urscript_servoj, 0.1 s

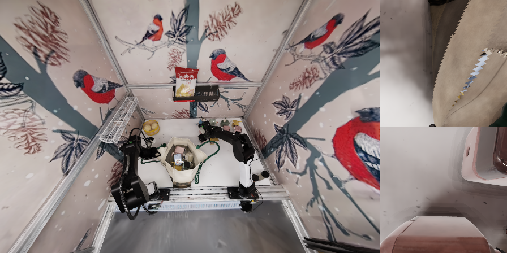R joints 29 120 88 -31 2 -2, 442 -70 59, 40 19 -90, 49 -87 4, 77. L joints 21 71 58 -73 36 18, 222 281 174, 25 -53 -81, -5 -84 54, 10. Camera -120 59 884, 65 -1 -76, -2 -100 0
servoj([0.5059, 2.0955, 1.5426, -0.5480, 0.0341, -0.0413]) # right
rq_move(40) # right
servoj([0.3581, 1.2334, 1.0149, -1.2748, 0.6368, 0.3128]) # left
rq_move(226) # left

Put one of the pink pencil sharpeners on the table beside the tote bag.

servoj([0.5056, 2.0982, 1.5381, -0.5597, -0.0052, -0.0347]) # right
rq_move(149) # right
rq_move(241) # left
